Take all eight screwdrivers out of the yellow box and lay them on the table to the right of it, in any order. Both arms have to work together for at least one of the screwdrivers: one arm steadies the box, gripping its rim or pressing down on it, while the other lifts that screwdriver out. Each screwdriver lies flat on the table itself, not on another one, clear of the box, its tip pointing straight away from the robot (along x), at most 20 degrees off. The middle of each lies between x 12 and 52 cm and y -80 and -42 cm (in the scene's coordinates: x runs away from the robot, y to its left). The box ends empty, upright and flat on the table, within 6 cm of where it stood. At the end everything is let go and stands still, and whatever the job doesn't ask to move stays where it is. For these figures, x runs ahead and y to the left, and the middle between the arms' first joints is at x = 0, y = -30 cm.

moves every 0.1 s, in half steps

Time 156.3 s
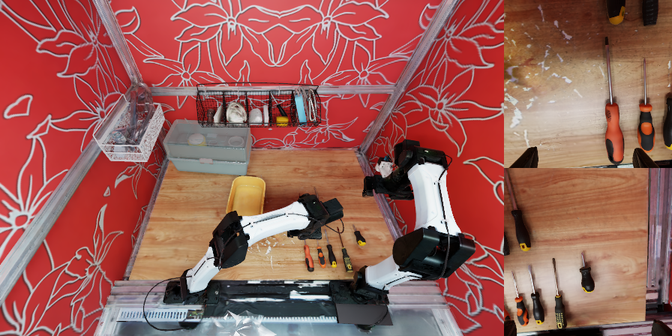C550 R617664353502599514599500485093 L545691330505598517599497490069

L493468505502504494500
L493468505502502494500
L493468505502502494500
L495470503502502494500
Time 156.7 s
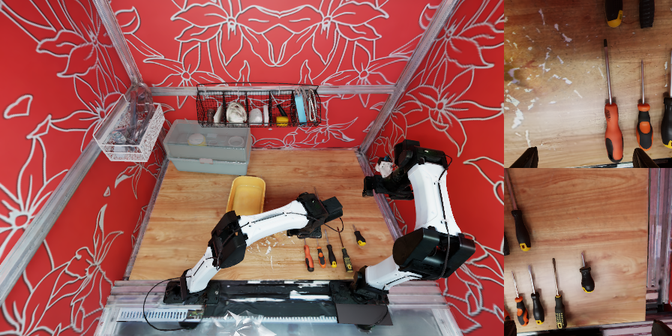C550 R617664353502599514599500485093 L545689331507598518599495489069

L496478502
L497492497
L498502499
L498506499
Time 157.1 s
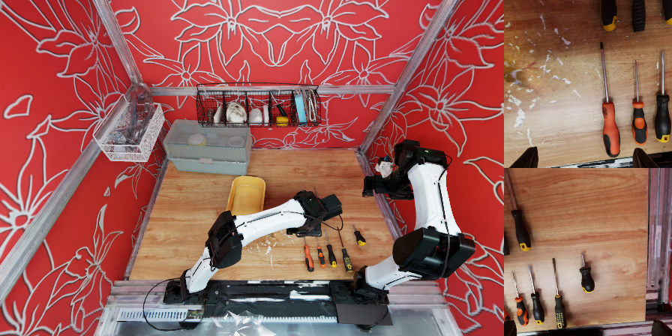C550 R617664353502599514599500485093 L545686331509598518599493488069

L498506499
L498506499
L501506498
L501506498
L500506500
L500506500
L501506498
L501506498
L500506500
L500504500
L501504498
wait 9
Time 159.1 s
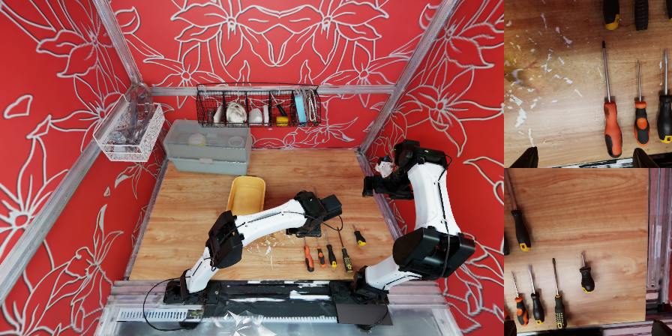C550 R617664353502599514599500485093 L544687331508598518599494488069

hold
hold
hold
hold
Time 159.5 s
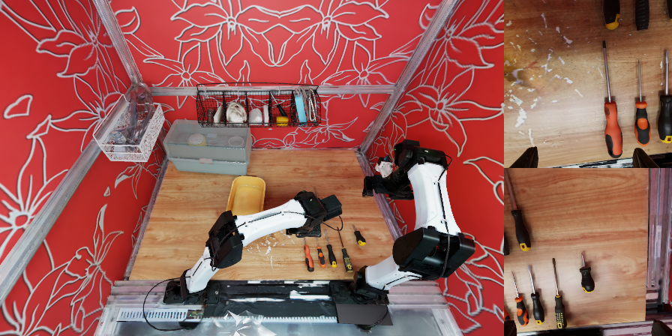C550 R617664353502599514599500485093 L544687331508598518599494488069

hold
